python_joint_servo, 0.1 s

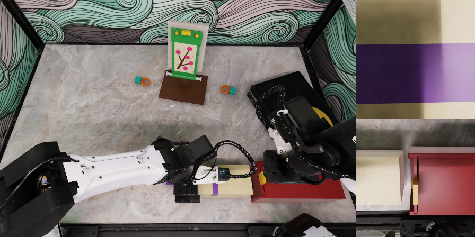R joints 25 62 61 -85 1 25, 147 -243 178, 8 1 -100, 1 -100 -1, 34. L joints -63 109 67 -32 9 28, 154 -59 27, -2 -31 -95, -100 3 1, 89. Camera 11 -5 708, 47 -1 -88, 0 -100 1
right.servo_j([0.432, 1.080, 1.067, -1.480, 0.022, 0.429])
right.gripper.move(0.034)
left.servo_j([-1.093, 1.907, 1.174, -0.555, 0.151, 0.480])
left.gripper.move(0.089)

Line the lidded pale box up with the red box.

left.servo_j([-1.093, 1.905, 1.153, -0.536, 0.137, 0.482])
left.gripper.move(0.087)
